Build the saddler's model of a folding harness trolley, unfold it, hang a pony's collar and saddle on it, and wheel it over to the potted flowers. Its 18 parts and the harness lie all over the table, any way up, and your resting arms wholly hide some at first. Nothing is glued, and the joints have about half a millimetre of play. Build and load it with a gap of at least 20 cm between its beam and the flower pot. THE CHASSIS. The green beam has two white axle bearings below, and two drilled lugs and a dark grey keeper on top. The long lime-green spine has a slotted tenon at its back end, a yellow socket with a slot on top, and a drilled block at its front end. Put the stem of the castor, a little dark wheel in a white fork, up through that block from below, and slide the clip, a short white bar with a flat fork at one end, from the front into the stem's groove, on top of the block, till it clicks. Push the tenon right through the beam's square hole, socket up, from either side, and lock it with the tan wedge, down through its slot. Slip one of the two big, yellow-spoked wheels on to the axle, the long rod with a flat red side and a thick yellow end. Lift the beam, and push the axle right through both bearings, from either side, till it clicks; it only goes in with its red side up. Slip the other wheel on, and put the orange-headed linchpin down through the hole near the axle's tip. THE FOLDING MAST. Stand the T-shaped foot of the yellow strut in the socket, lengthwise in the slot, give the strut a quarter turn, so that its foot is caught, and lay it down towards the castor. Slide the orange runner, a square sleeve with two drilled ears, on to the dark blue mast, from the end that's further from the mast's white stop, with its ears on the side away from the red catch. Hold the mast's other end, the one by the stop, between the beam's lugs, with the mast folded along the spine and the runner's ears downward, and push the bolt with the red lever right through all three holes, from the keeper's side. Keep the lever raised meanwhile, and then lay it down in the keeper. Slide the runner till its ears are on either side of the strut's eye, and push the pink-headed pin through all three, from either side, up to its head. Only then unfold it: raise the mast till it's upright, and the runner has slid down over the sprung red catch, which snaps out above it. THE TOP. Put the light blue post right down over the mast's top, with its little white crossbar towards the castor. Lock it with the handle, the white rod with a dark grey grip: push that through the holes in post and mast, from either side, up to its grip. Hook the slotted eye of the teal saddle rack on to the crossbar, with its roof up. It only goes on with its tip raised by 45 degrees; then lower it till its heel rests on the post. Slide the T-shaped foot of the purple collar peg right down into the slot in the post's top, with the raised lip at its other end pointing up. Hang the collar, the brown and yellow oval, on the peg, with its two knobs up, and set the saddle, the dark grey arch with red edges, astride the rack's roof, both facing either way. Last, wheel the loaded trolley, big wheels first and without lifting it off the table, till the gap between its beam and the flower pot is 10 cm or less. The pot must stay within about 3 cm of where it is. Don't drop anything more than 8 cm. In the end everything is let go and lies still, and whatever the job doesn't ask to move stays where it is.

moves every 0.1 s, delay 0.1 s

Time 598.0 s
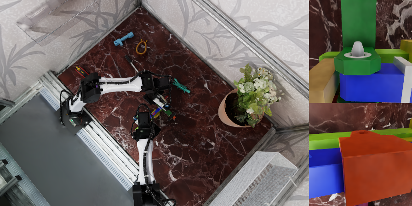C578 R500777266522596514569474567012 L504781309518597483429500430024

R497500502
R495500504
R495500504
R496500504
R496500502
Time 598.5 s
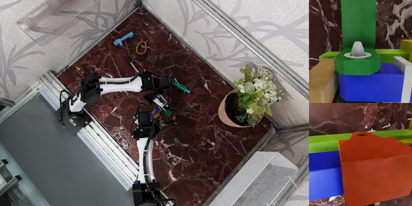C578 R500777267522597513570475567012 L504781309518597483429500430024

R496500502
R496500502
R496500502
R496500501
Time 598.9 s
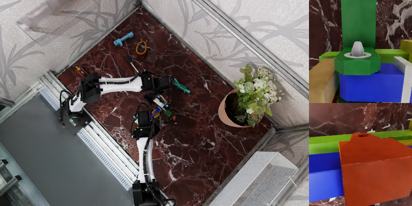C578 R499777267522597513570475567012 L504781309518597483429500430024

R497500501
hold
hold
hold
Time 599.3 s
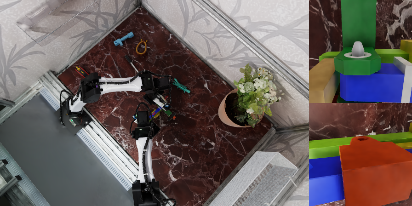C578 R499777267522597513571475566012 L504781309518597483429500430024

R500500500
hold
R500500501
R498500502
R497500503
R496500504
R496500505
R495500506
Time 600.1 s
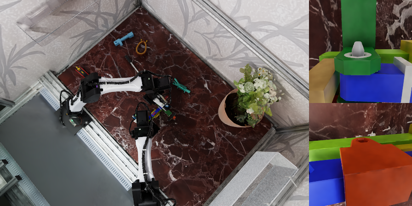C578 R499777268523596513570474567012 L504781309518597483429500430024

R494501507
R493501508
R493501508
R494501507
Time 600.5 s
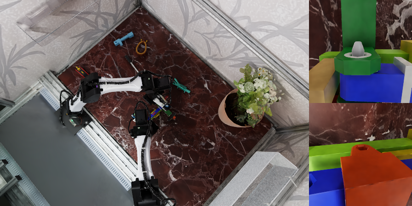C578 R498777269524596512570474567012 L504781309518597483429500430024

R494501507
R494501507502500502490
R494501507502500502490
R495501507503500502490
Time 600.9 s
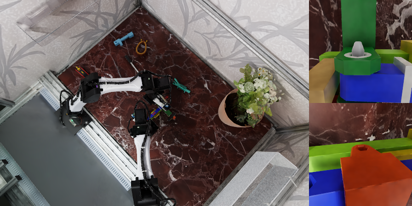C578 R498776269524596512570474567012 L504781309518597483429501430024

R495501507503500502490
R495501507503500502490
R495501507503499502490
R495501507502499502490
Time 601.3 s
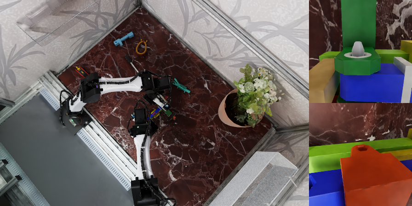C578 R497776269525596512570474566012 L504781309518597483429501430024

R496501507502499502490
R496501506502499502490
R496501505502499502490
R496501505502499502490
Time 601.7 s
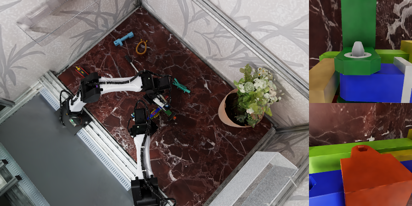C578 R497777269525596512570474566012 L504781309518597483429501430024

R496501505
R496501505
R496501505
R496501505
R497501504
R497501504
R497501504
R497501504
R497501504
R497501504
R497501504
R497501504
R497501503
R497501504
R499501502501500501490
R502500500501501500490
hold
R501501500
R501501500501501501490
hold
R501501499502501502490
R501501499502501502490
R501501500499501505490
R500501500495502507490
R499501501493501510490
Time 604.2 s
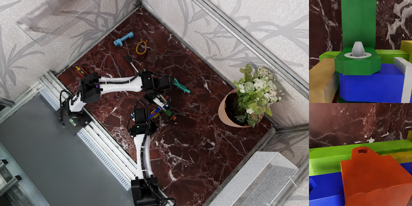C578 R497777269523597511571475566012 L504781309518597483429501430024

R498500502491500511490
R498501504498498507490
R497501505504497502490
R497502505510498497490
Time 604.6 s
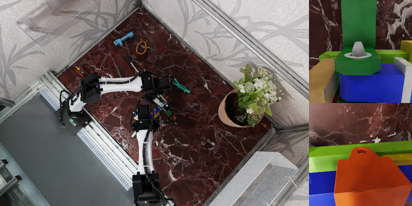C578 R497777269517598504573485567012 L504781309518597483429501430024

R497502505514498494490
R497501506515499492490
R497501506515501491490
R496500505512503491490
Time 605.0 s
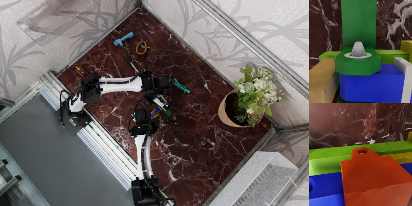C578 R497777269524596514570473566012 L504781309518597483429501430024

R495499505510505492490
R496500506504504498490
R497500506499502505490
R497500507494501509490
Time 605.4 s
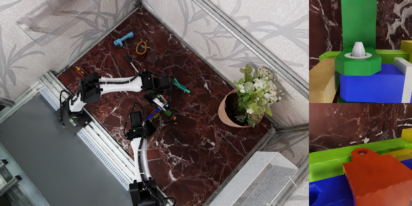C578 R497777269532593518569464563012 L504781309518597483429501430024

R496500507491500512490
R496500507491499514490
R496500507491498515490
R495501508496496513490
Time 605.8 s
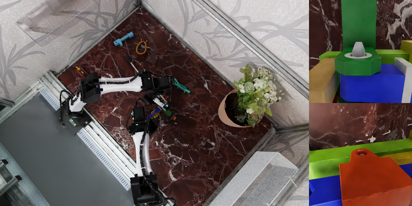C578 R497777269524597507573477565012 L504781309518597483429501430024

R495501509501495511490
R495501510508495504490
R494501510512497499490
R494501509516498495490
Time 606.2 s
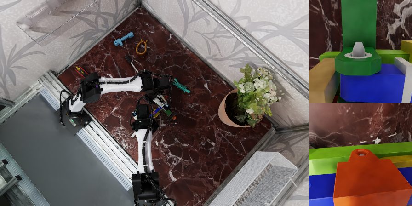C578 R497777269518598504573484567012 L504781309518597483429501430024

R494500509517499493490
R494500509517500492490
R494499509517501492490
R494499508512502494490
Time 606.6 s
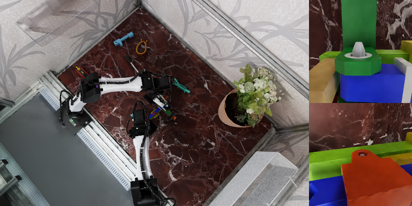C578 R496777270527595517570469565012 L504781309518597483429501429024

R498497503506504495490
R498498503502504499490
R499498503501503501490
R499498504500501503490
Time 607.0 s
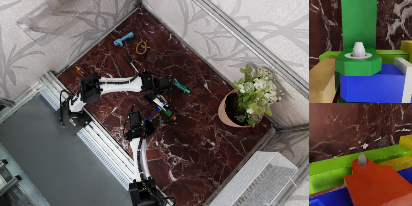C578 R496777271532592521569462562012 L504781309517597483429500429024

R499498504499501504490
R499498504499500505490
R499498504498500506490
R499498504499500506490
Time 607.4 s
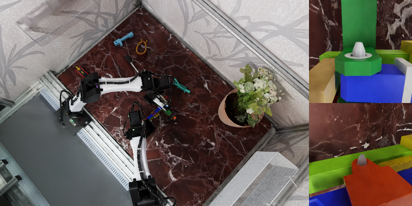C578 R496777271531593519569464562012 L504781309517597483429500429024

R499498504498499506490
R499498504499499506490
R499498504498499506490
R499498504498499506490
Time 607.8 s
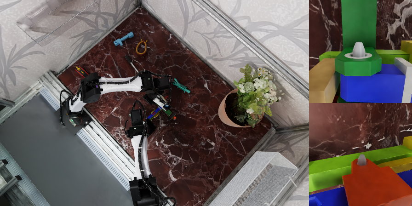C578 R496777271528595516570468563012 L504781309517597483429501429024

R499498504498499506490
R499498504499499506490
R499498503500499505490
R499498504501499504490
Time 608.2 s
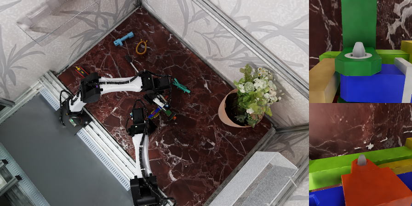C578 R496777271525596514571472565012 L504781309518597483429501429024

R499498503501500503490
R499498503501500503490
R499498503501500503490
R499498503
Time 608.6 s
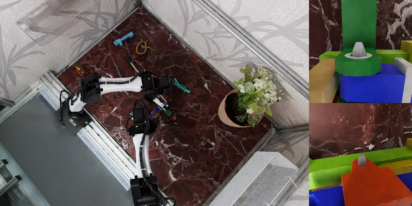C578 R496777271524596514571473565012 L504781309518597483429501429024

R499498503
R499498503
R500498503
R500498503
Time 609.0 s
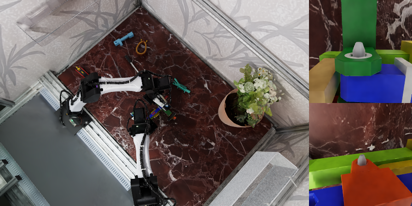C578 R495778271522597513572474565012 L504781309517597483429501430024

R500498503
R500498503
R500498503
R501499501
R502500498500500499490
R502500498500500499522
R502500499500500499522
R502500498499501499518
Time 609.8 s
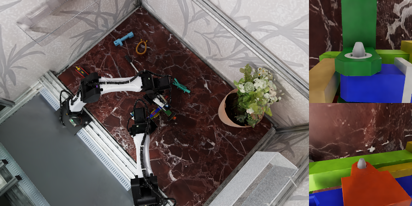C578 R495777272520597515572475565023 L504781309518597483429500429024

R508501489495501496500
R508501489495501496500
R508501488496501496500
R508501488496501496500
R508501489496501496500
R506497488496501496500
R504492488496501496500
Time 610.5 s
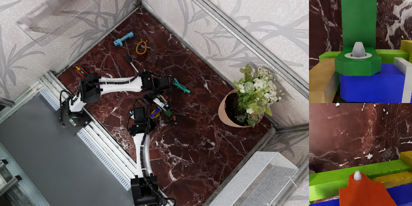C578 R494777273519597517572475565032 L504781308518597483430500429024

R502488488496501496500
R501484489497500497500
R501482488497501497500
R502481487497501497500
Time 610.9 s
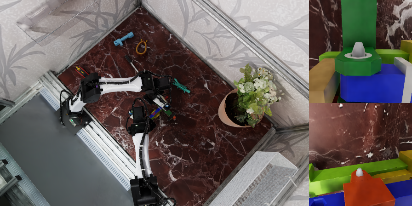C578 R493775273519597516571475566032 L504781308518597483430500429024

R503484487498502497500
R504488487498502497500
R505491487498502497500
R505492489498502497500
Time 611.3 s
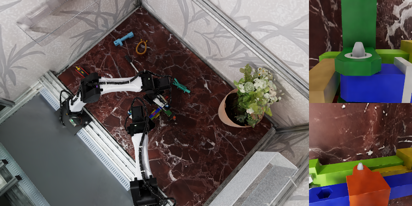C578 R492773273519597515571476566032 L504781308518597483429500429024

R505492490499502497500
R505492490499502497500
R505493492499502497500
R504495494
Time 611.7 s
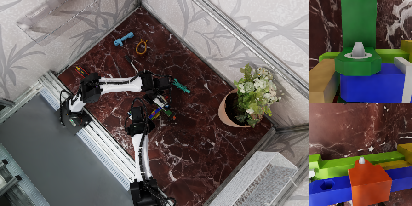C578 R493772271520597515571476566032 L504781308518597483429500429024

R503499497
hold
hold
hold
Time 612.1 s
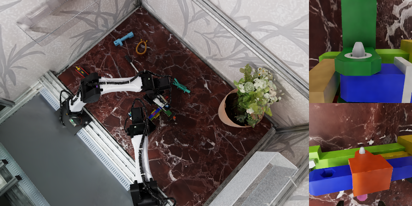C578 R494771270522597513572475565032 L504781308518597483429500430024

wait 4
L500500501500500500521
L500500501500500500521
L500500501500500500518
L497501502
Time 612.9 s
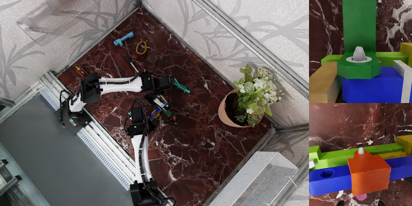C578 R494771270522597513572475565032 L505781308519596482429501430043

L496501502
L496501502
L496501502
L496501502
L495496503
L495491505
L495486505
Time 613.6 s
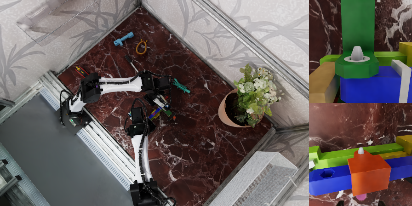C578 R494771270522597513572475565032 L505781308518597481429500430043

L496482505
L494480506
L493477507500499499500
L489475511495499497500
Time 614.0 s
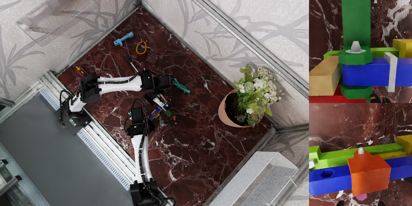C578 R494771270522597513572475565032 L504777308518597481428500430043

L485474515491499495500
L479481521485500491500
L472491522482501489500
L471502519481502488500
